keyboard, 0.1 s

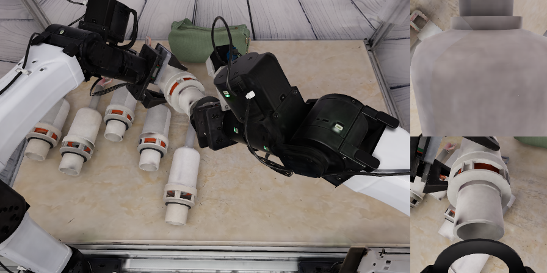R 7 409 259, -46 68 57, 88 23 43, 63. L -78 470 387, 67 70 24, 49 -66 57, 72. Camera 695, -1 88 47, 100 1 0

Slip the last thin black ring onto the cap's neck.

R> a7 f3 w10 x17 L> x17
